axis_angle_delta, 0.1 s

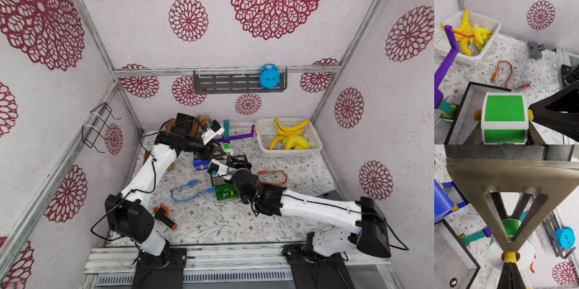R 290 13 305, 95 25 -17, 27 -43 86, 0. L 327 49 312, 14 -86 -50, -95 -25 17, 40. Camera -121 67 881, 64 -1 -77, -3 -100 -2

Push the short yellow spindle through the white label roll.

right position: 0.4 0.4 0.2; rotation: -0.52 -0.28 0.81 1.0
left position: 0.0 0.0 0.0; rotation: -0.11 -0.99 0.02 0.1; gripper: 0.0
